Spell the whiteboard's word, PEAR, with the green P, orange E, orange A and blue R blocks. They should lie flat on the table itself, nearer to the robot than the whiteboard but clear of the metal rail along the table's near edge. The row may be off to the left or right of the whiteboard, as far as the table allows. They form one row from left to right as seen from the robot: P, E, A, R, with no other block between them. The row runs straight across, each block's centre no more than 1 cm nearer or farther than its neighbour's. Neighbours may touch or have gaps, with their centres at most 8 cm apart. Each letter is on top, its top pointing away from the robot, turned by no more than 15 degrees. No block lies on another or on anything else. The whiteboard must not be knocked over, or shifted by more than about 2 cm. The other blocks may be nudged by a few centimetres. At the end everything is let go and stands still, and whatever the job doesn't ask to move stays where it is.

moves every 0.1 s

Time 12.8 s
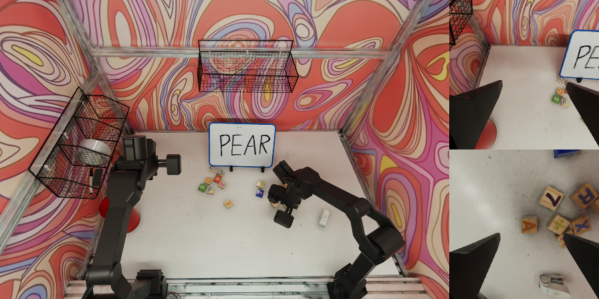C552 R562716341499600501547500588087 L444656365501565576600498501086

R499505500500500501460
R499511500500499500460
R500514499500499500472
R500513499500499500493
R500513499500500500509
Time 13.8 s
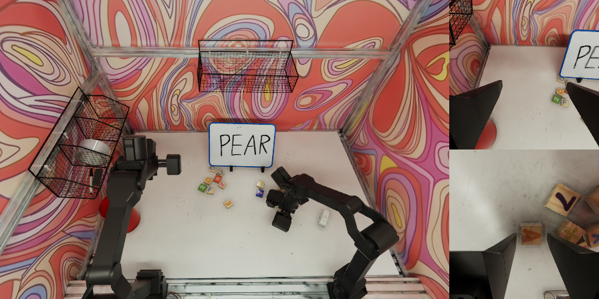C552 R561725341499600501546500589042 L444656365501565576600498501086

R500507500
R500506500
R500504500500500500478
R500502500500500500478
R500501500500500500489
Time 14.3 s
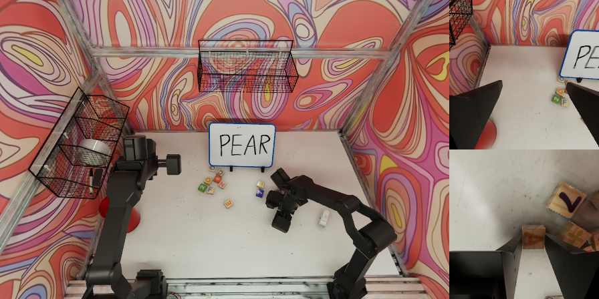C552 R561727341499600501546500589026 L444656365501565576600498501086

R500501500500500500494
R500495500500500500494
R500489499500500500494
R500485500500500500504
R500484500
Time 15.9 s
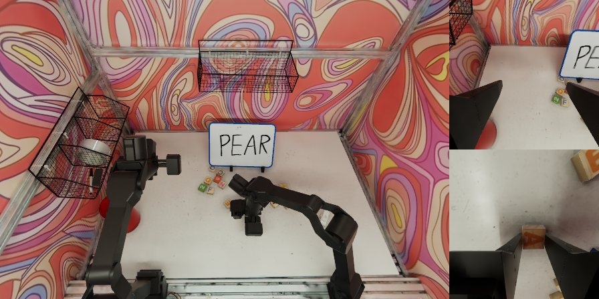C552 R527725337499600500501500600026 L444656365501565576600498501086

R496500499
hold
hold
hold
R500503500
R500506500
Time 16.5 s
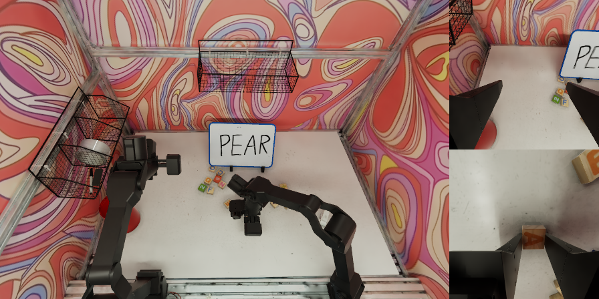C552 R527725337499600500501500600026 L444656365501565576600498501086

R499506500
R500506500
R500503500500500500516
R500502499500499500516
R500501500500499500511
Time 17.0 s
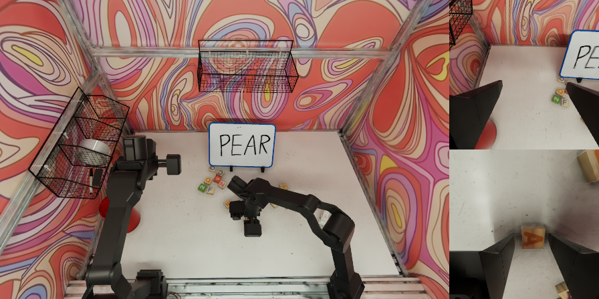C552 R527727337499600500501500600043 L444656365501565576600498501086

R500499500
R500493501
R499488500
R500485500
R500485500
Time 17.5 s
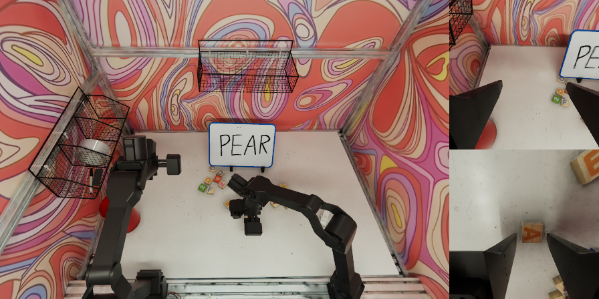C552 R527723337499600500501500600041 L444656365501565576600498501086

R500491500501481500500
R500497500501462500500
R501500500501471499500
R500499500500490500500
hold
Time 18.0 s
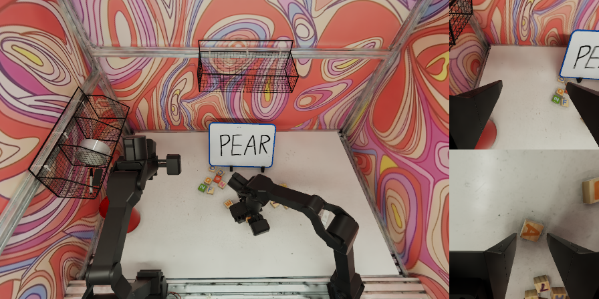C552 R528722337499600500468499595041 L444656365501565576600498501086

hold
R506500509
R522500529
R544500552501500499500
R562500563
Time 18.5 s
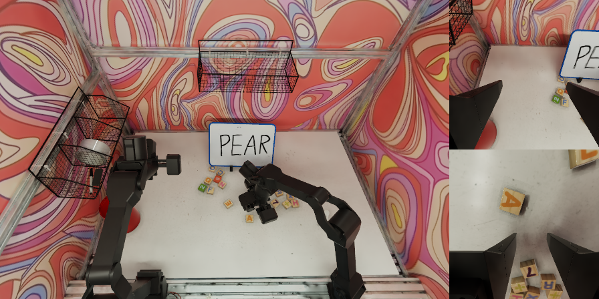C552 R539721351499600500468499595041 L444656365501565576600498501086

R571500560
R567501548
R547501529
R520501511
R503500502
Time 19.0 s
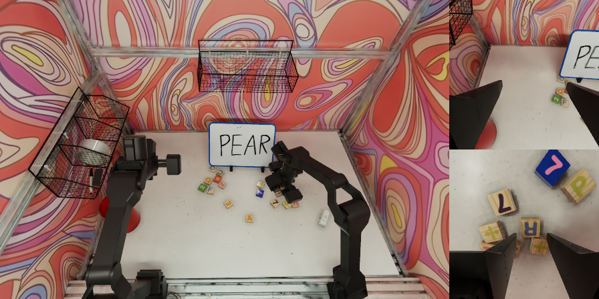C552 R563722367499600501468499595041 L444656365501565576600498501086

hold
hold
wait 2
R499504500
R498508499500498500500
R499511498
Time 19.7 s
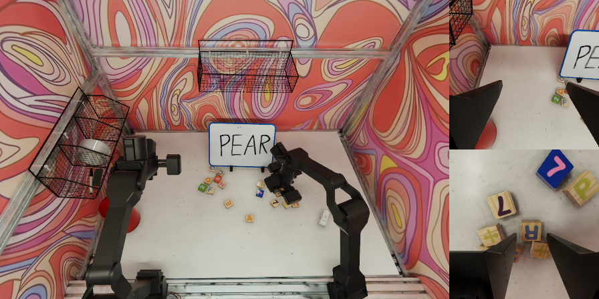C552 R562724367499600500467499594041 L444656365501565576600498501086

R499510499
R500508501
R500507501
R501506500
R500504500501500499479
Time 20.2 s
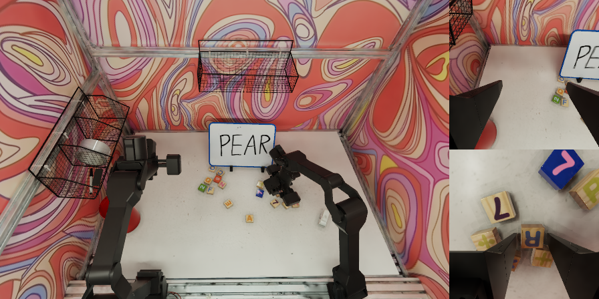C552 R562727367499600500466499594035 L444656365501565576600498501086

R501503500500500499479
R500501500500500500490
R500501500500500500494
R501495499500500500494
R501489500500500500494
R500485500500500500504
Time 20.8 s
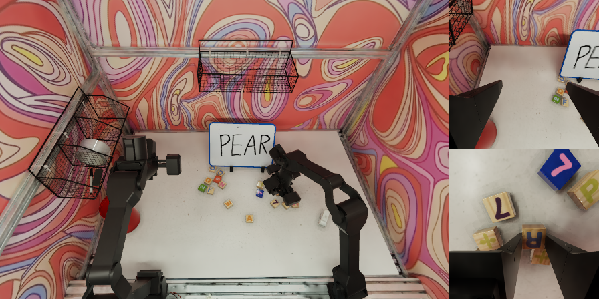C552 R562725367499600501466499594026 L444656365501565576600498501086

R500484500
R500490500500486500500
R500496500501471500500
R500500500501463499500
R500500500500464499500
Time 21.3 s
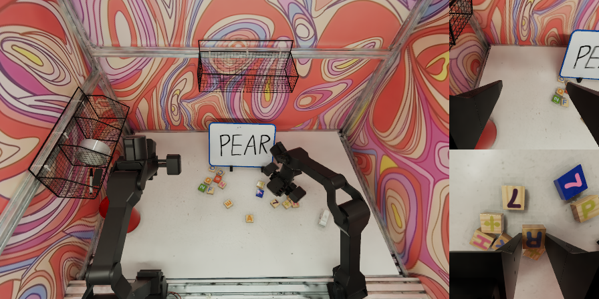C552 R562722367499600501434499575026 L444656365501565576600498501086

R500500500500479499500
R500500500500493500500
hold
hold
hold
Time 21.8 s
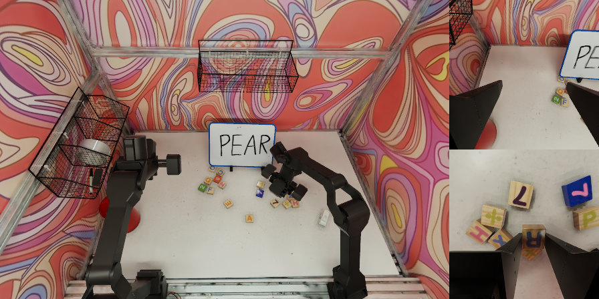C552 R562722367500600500425499566026 L444656365501565576600498501086

R492500493500494500500
R472500473500479500500
R453501448500462499500
R448502432500452499500
R459503433501455500500
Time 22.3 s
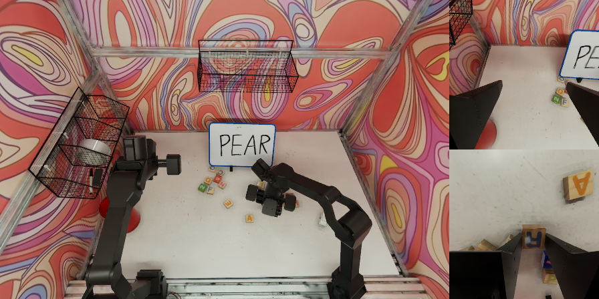C552 R545722347500600500402500519026 L444656365501565576600498501086

R476502454501470500500
R491501480500487500500
R499500496
hold
hold
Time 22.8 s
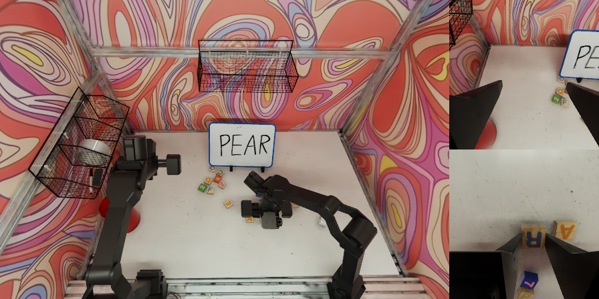C552 R541723339500600500400500501026 L444656365501565576600498501086

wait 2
R499504501
R499508500
R500506500
R501506500
R500508500
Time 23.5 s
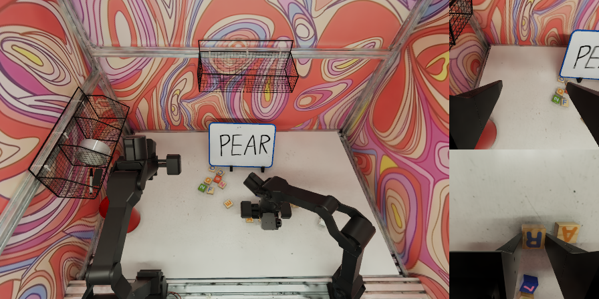C552 R540725339500600501400500501026 L444656365501565576600498501086

R500508500
R500506500
R500504500
R500503500500500500516
R500502500500500500516
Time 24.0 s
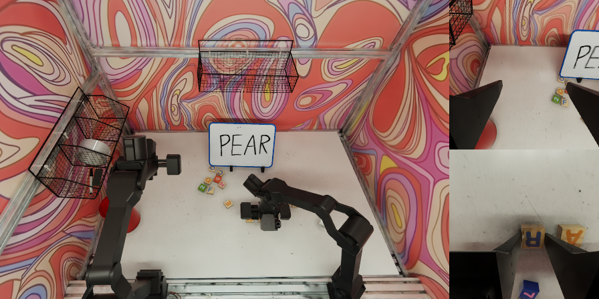C552 R540727339500600501400500501038 L444656365501565576600498501086

R500501500500500500510
hold
R501495500
R501489499
R499485500
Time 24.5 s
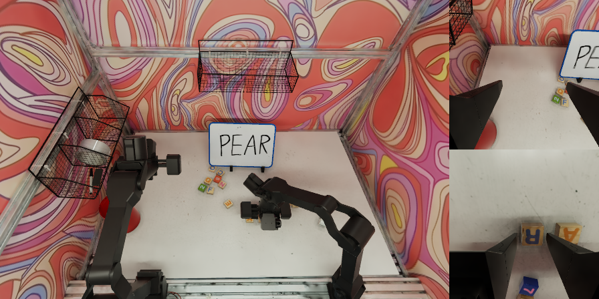C552 R541725339500600500400500501040 L444656365501565576600498501086

R500484500
R500490501
R500497501
hold
hold
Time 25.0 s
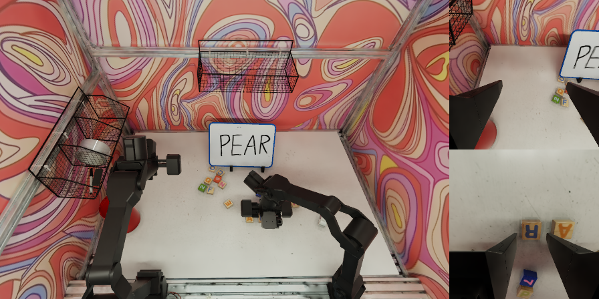C552 R540722339500600501400500501040 L444656365501565576600498501086

R499499503500501500500
R497498511500504500500
R495496522500507500500
R494495532500509500500
R495495539500511500500
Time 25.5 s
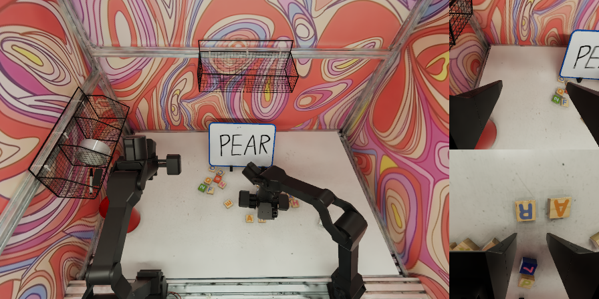C552 R539720349500600500401500510040 L444656365501565576600498501086

R497496544500513500500
R500498546500513501500
R503499546500514501500
R506501543500513500500
R507503538500512500500
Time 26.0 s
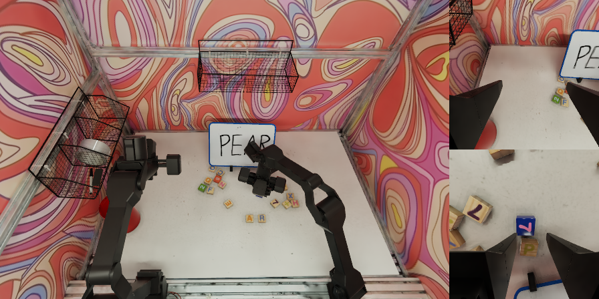C552 R540721371500600501406499533040 L444656365501565576600498501086

R508503531500510500500
R507503523500508500500
R505501514500505500500
R503501505
hold
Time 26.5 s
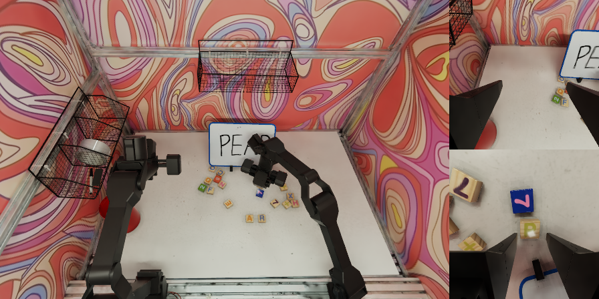C552 R543722378500600500409500541040 L444656365501565576600498501086

hold
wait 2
R500504499
R499508498500499500500
R500510498
R499509500
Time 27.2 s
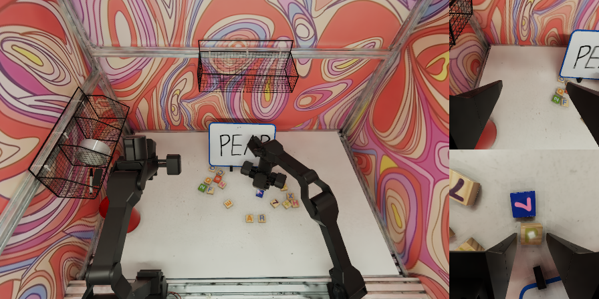C552 R543725378500600500409500541040 L444656365501565576600498501086

R500507501
R500506501
R500506500
R500503500500500500480
R500501500500500500480
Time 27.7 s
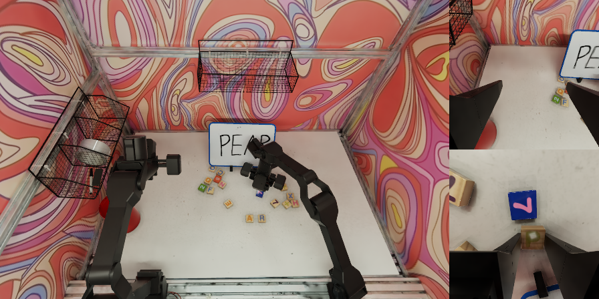C552 R543727378500600500409500541028 L444656365501565576600498501086

R500500501501500500490
R500501500500500500493
R500495500500500500493
R500489500500500500493
R500485500
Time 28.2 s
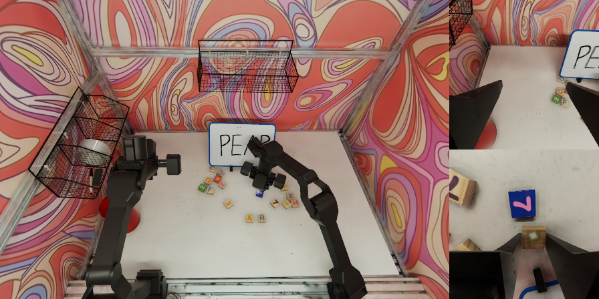C552 R543725378500600500409500541027 L444656365501565576600498501086

R500484500
R501490500500522501490
R500496501500544502490
R500499501500557502490
R500500500499556501490
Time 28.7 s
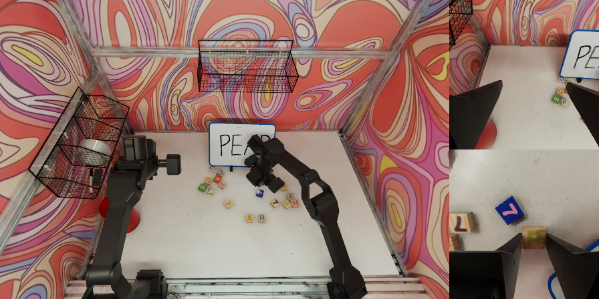C552 R543722377499600500446499584026 L444656365501565576600498501086

R499500500499555501504
R500499501500556502500
R500499500500556502500
R500500500499556502490
R500499500499556501490
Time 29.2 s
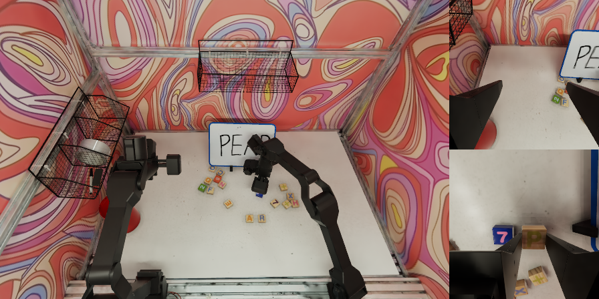C552 R542722377499600501540500592026 L444656365501565576600498501086

R500499500499555501490
R500500501499555502504
R500500501500556502500
R501500500499556501500
R500499500499556501490
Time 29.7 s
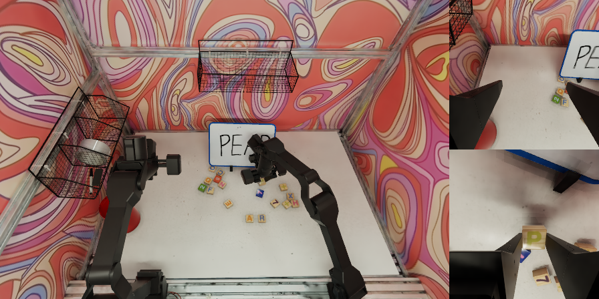C552 R541722377499600501598501518026 L444656365501565576600498501086

R500499500500533501490
R500500500500511500504
hold
hold
R501500500500500500490
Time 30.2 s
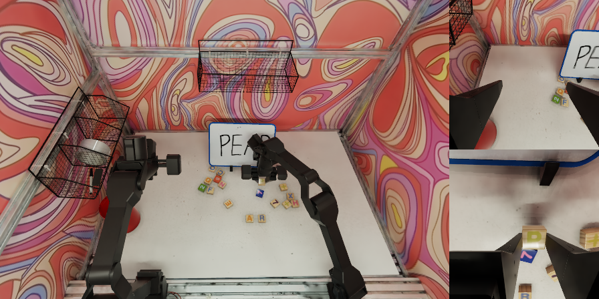C552 R541722377499600501600501499027 L444656365501565576600498501086

hold
hold
R500500500501500500504
R493500496
R475499485
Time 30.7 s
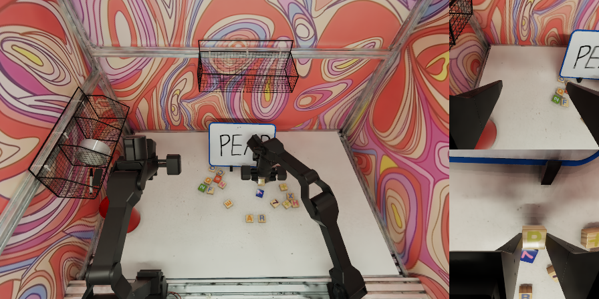C552 R539722376499600502600501499026 L444656365501565576600498501086

R453499468499501501490
R437499452
R432499440499501501504
R435499434
R445499435
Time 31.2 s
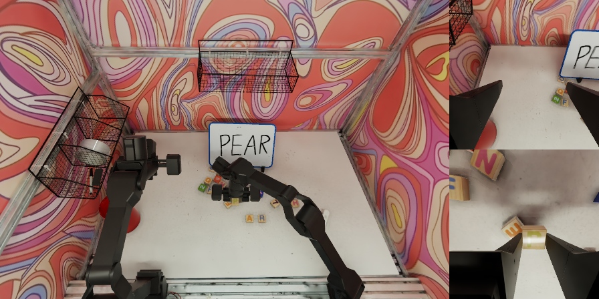C552 R508721350499600501600501498026 L444656365501565576600498501086

R459499444500501500490
R476499465
R491500486
R499500498500500500504
hold
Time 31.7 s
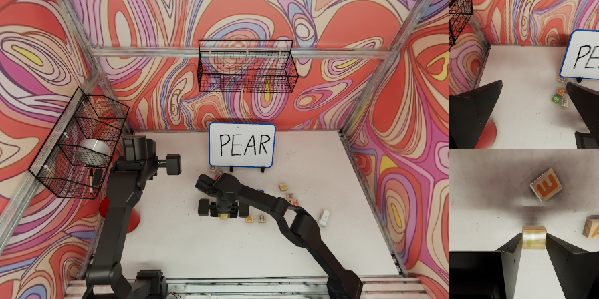C552 R499721338499600501600501497026 L444656365501565576600498501086

hold
R500500500500500500490
hold
R500505500500500500504
R500510500
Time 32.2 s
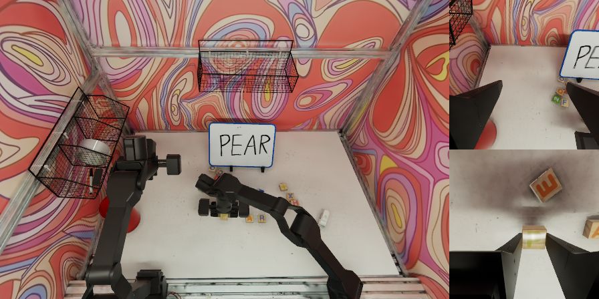C552 R499722338499600501600502497026 L444656365501565576600498501086

R500509500
R500508501500500500490
R500509500
R500510500
R500506500500499500504
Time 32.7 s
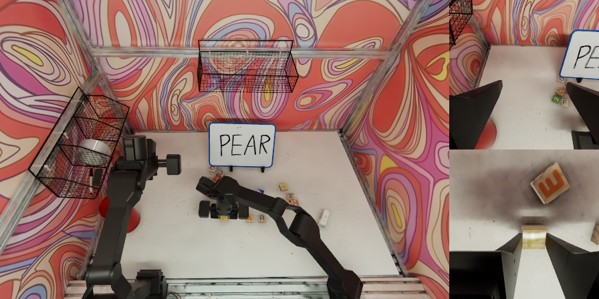C552 R499726338498600501600502497026 L444656365501565576600498501086

R500504500
R500505499
R500504500500500500515
R500502500499501500515
R500501499499500500511
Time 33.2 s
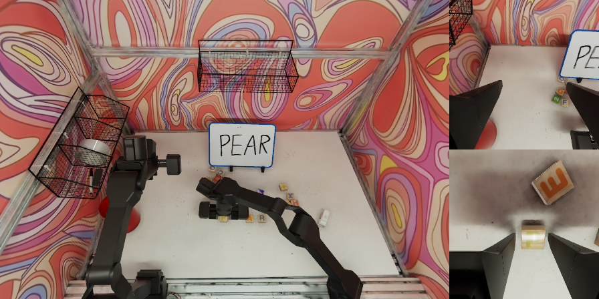C552 R499728338498600501600502498042 L444656365501565576600498501086

R500499499
R500494500
R500489500
R500485499
R500484499
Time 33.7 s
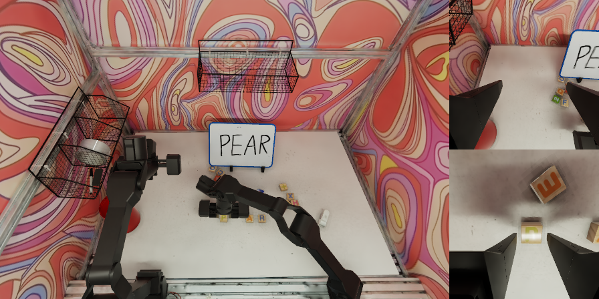C552 R500723338499600501600502497041 L444656365501565576600498501086

R500491500501482500500
R500497500501463499500
R500500500501453499500
R500500500501453499500
R499501500501473500500
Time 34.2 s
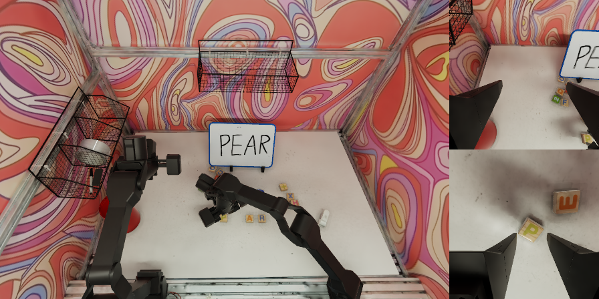C552 R500722338498600501583501556041 L444656365501565576600498501086

R500500500501491500500
hold
hold
hold
R502500517501500501500
R508500547505500504500
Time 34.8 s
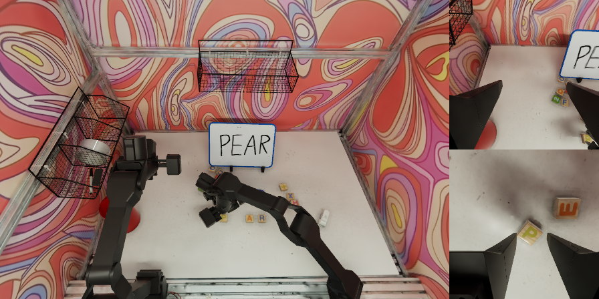C552 R500722342497600502581501559041 L444656365501565576600498501086

R513500556506500504500
R509500532504500502500
R501501506
R498501498
hold
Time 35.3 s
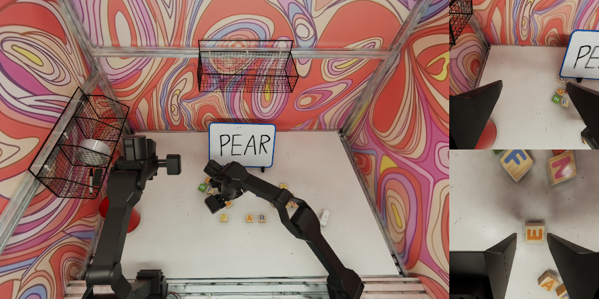C552 R503722353494600507581500559041 L444656365501565576600498501086

hold
hold
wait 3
R503504499
R505508499500499500500
R504507500
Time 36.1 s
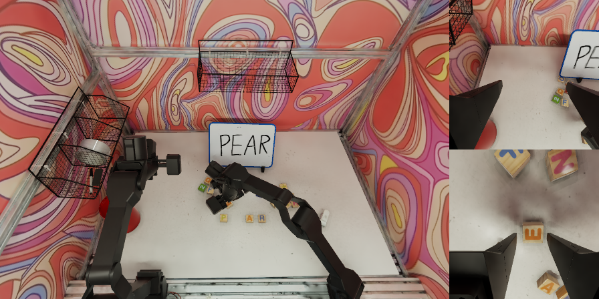C552 R505724353494600507581500559041 L444656365501565576600498501086

R501507500
R500507500
R500508499
R500506500
R500506501
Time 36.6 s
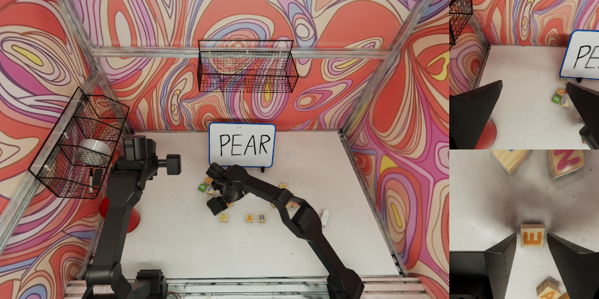C552 R505727354494600507581501559041 L444656365501565576600498501086

R500504500500500500478
R500502499500500500478
R500501500500500500490
R500501499499500500493
R500494499500500500493
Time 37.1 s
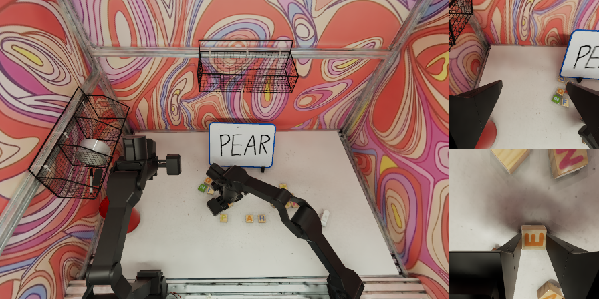C552 R505728353494600507581501559027 L444656365501565576600498501086

R500488499500500500493
R501486500
R501484501
R500490500498523502490
R500496500497546503490
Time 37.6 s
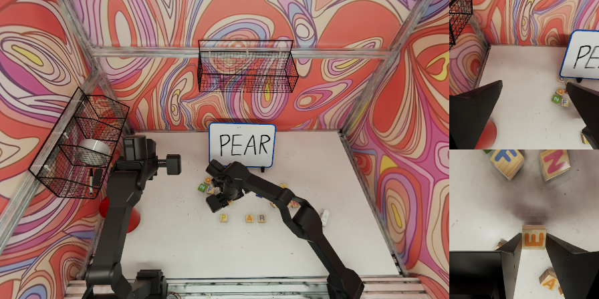C552 R505722353494600507590502543027 L444656365501565576600498501086

R500499500496558504490
R501501500496557504504
R500500500496557505500
R500500500496558505500
R500500500496557504500
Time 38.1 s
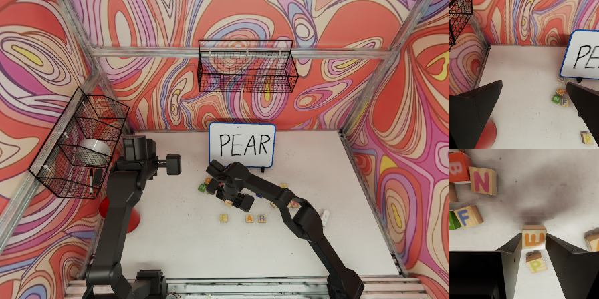C552 R504722354495600507584508446026 L444656365501565576600498501086

R500500500496557504500
R500499500496557504500
R501500500496557505490
R500499501498535503490
R500500500499511501504
